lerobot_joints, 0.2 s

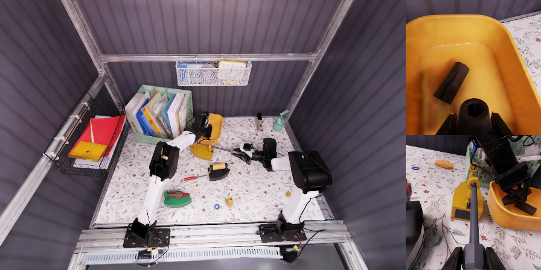R joints 3 107 42 34 -62 -43, 384 -140 101, 37 90 -24, 91 -31 25, 21. L joints -26 141 113 -12 3 -5, 583 1 72, 65 -40 -64, -42 -90 13, 34. Camera -118 57 883, 63 -2 -78, -4 -100 0
{"right_j1.pos": 2.5, "right_j2.pos": 106.9, "right_j3.pos": 42.4, "right_j4.pos": 34.2, "right_j5.pos": -61.7, "right_j6.pos": -43.3, "right_grip.pos": 24, "left_j1.pos": -26.1, "left_j2.pos": 140.7, "left_j3.pos": 113.5, "left_j4.pos": -12.4, "left_j5.pos": 3.4, "left_j6.pos": -5.5, "left_grip.pos": 39}

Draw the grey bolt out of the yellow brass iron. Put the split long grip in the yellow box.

{"right_j1.pos": 2.5, "right_j2.pos": 106.9, "right_j3.pos": 42.4, "right_j4.pos": 34.2, "right_j5.pos": -61.7, "right_j6.pos": -43.3, "right_grip.pos": 11, "left_j1.pos": -26.1, "left_j2.pos": 140.7, "left_j3.pos": 113.5, "left_j4.pos": -12.4, "left_j5.pos": 3.4, "left_j6.pos": -5.5, "left_grip.pos": 54}
